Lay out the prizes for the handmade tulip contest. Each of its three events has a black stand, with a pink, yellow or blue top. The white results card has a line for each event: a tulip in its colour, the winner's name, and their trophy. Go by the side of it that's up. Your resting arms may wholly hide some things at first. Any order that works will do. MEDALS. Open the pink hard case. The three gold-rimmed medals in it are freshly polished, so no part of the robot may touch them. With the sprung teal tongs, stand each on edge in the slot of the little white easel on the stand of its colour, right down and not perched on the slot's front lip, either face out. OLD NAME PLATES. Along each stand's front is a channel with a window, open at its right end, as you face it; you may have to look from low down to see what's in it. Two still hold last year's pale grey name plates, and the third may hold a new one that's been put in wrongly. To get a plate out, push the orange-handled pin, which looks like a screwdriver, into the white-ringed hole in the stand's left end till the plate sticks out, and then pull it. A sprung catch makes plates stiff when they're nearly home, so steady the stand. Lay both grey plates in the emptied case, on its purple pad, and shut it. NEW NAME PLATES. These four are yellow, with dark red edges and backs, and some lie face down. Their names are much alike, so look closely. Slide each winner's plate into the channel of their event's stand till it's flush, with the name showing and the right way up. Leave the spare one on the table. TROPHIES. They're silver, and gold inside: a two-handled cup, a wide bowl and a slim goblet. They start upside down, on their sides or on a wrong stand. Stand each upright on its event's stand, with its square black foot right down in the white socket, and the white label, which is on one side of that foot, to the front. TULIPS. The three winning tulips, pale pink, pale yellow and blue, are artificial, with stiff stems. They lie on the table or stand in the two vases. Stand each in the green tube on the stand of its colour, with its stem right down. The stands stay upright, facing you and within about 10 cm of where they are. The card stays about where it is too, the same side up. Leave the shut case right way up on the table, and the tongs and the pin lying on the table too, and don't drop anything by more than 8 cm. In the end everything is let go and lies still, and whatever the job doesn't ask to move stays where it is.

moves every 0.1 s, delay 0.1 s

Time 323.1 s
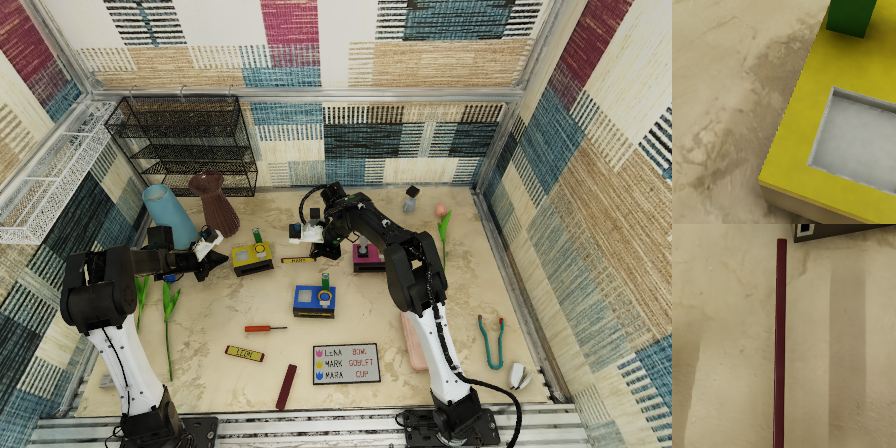C551 R482705384445583496493500600002 L418715390567557548558500418000

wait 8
L505499503
L510500505
L512500507
L512501508
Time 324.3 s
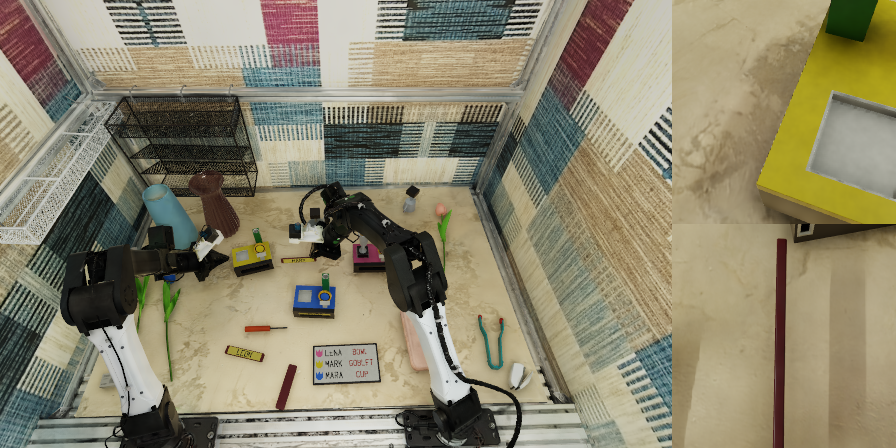C551 R482705384445583496493500600002 L419715391568556548558500418000

L508502508
L504503509
L505503510
L506502511
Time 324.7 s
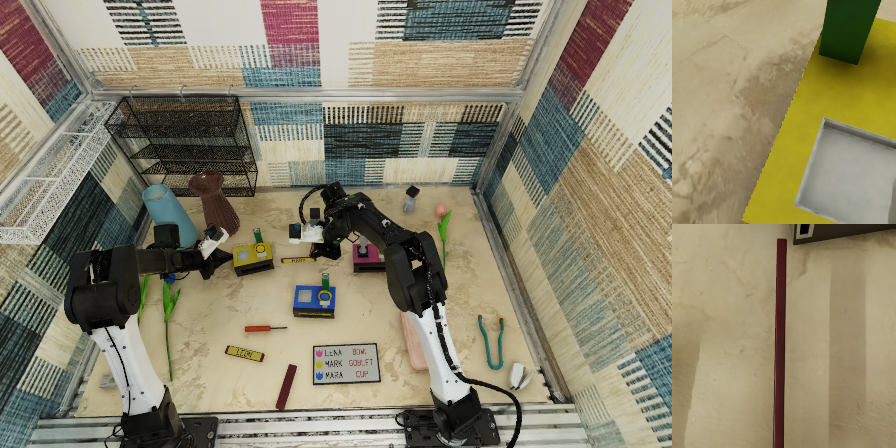C551 R482705384445583496493500600002 L422715392568556548558499418000

L505501510
L503499510
L501499509
L500499508
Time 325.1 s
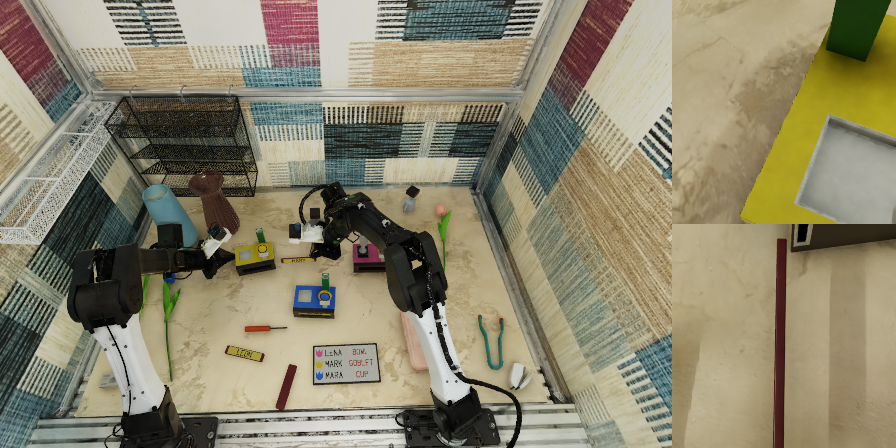C551 R482705384445583496493500600002 L424716392568556547558499418000

L492499507
L484499507
L485499496501503502500
L488499484500506501500
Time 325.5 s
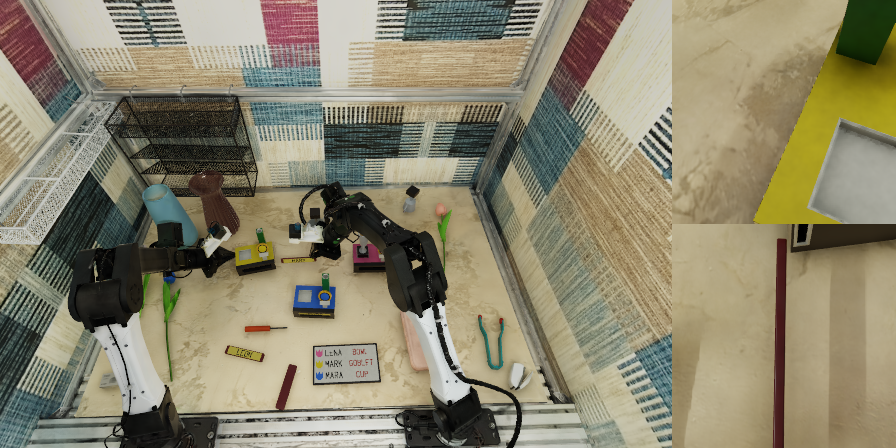C551 R482705384445583496493500600002 L423715394567556548558500418000

L495498476500509500500
L501495474500511499500
L504493475500510499500
L503492481500508499500
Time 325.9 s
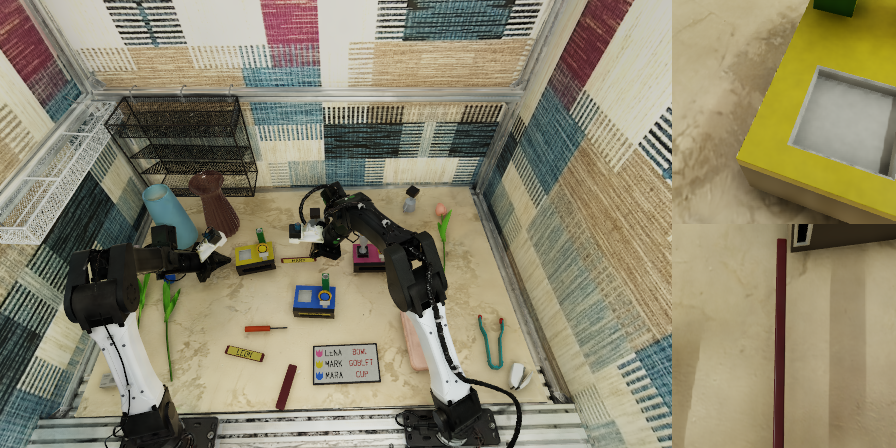C551 R482705384445583496493500600002 L420717389569558543552500415000

L502489483501506498500
L502488485502506498500
L501486485502506498500
L502486485502505498500
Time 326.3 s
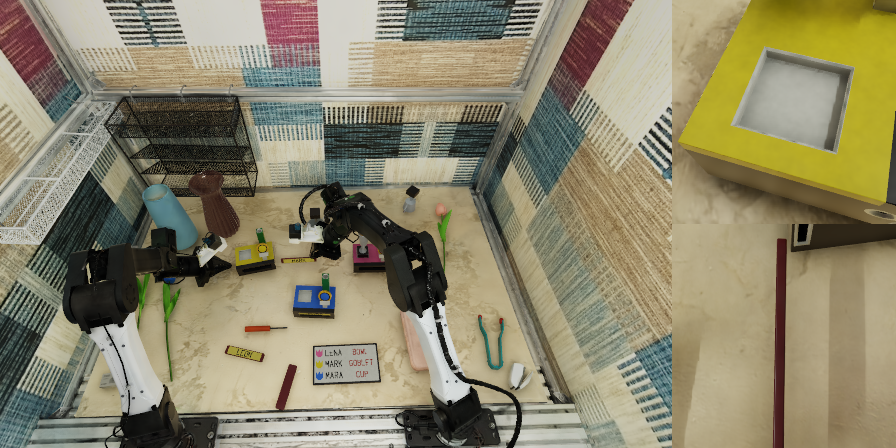C551 R482705384445583496493500600002 L421718385572559538547500412000

L502486485501505498500
L502486485501505498500
L501487488501504498500
L500488491501503498500
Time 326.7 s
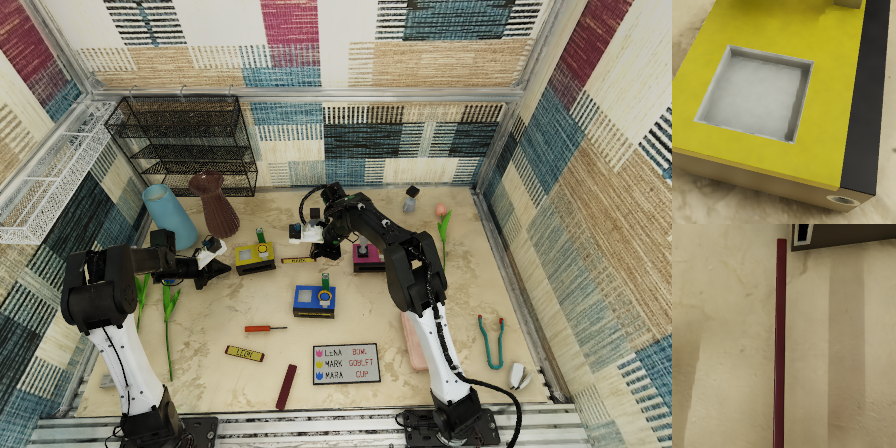C551 R482705384445583496493500600002 L421717382573559535544499410000

L500488494502502498500
L500487495
L500487496
L500487496
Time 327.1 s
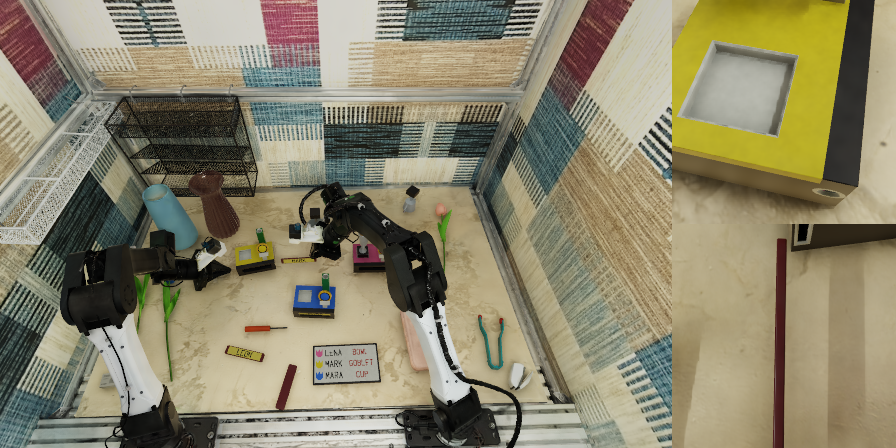C551 R482705384445583496493500600002 L421717381574558534542500409000

L500489497
L501494497
L501499497
L501501498
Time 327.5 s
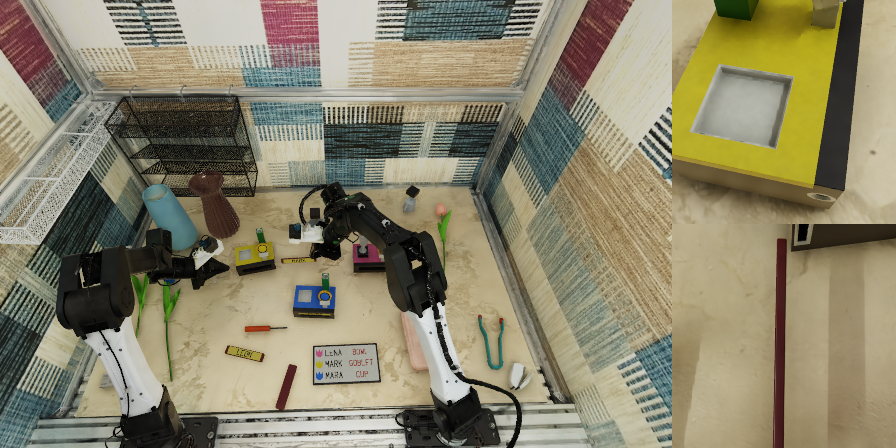C551 R482705384445583496493500600002 L421714381575557535542501409000

hold
hold
hold
L504497504499503504540
L509494508497506508540
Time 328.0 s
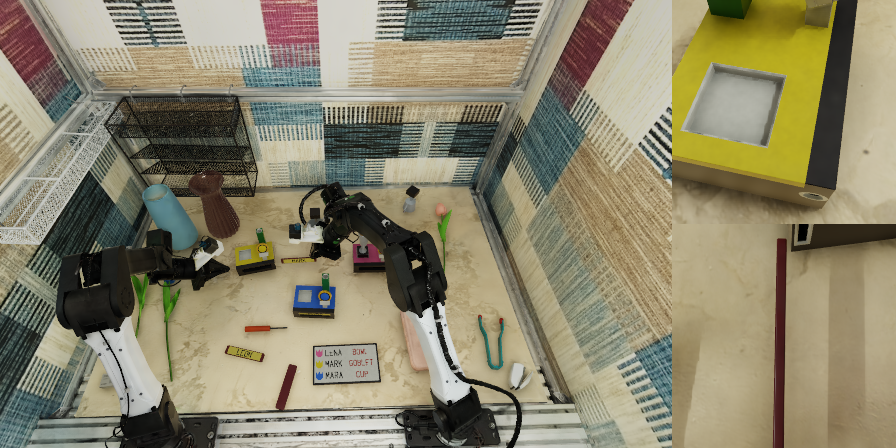C551 R482705384445583496493500600002 L421714380575557534541500409015

L512490513497508511540
L513491515497510514540
L513497511494510515540
L510503507491509515526
